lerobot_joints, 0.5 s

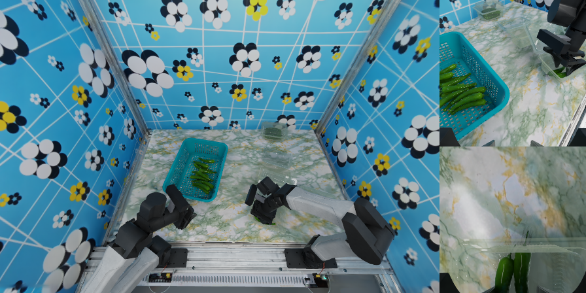R joints 40 82 42 -36 -13 -25, 161 -143 18, 3 33 -95, 92 -38 -10, 51. L joints -30 23 38 -47 17 11, 132 180 175, 55 -66 -51, -77 -64 0, 44. Camera -123 60 875, 64 1 -77, 0 -100 -1
{"right_j1.pos": 39.9, "right_j2.pos": 82.0, "right_j3.pos": 41.6, "right_j4.pos": -35.9, "right_j5.pos": -13.1, "right_j6.pos": -25.1, "right_grip.pos": 69, "left_j1.pos": -30.3, "left_j2.pos": 23.5, "left_j3.pos": 38.2, "left_j4.pos": -47.5, "left_j5.pos": 16.7, "left_j6.pos": 10.6, "left_grip.pos": 59}

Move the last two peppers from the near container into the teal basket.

{"right_j1.pos": 41.8, "right_j2.pos": 80.2, "right_j3.pos": 40.0, "right_j4.pos": -33.8, "right_j5.pos": -8.4, "right_j6.pos": -24.3, "right_grip.pos": 71, "left_j1.pos": -30.3, "left_j2.pos": 23.5, "left_j3.pos": 38.2, "left_j4.pos": -47.5, "left_j5.pos": 16.7, "left_j6.pos": 10.6, "left_grip.pos": 59}
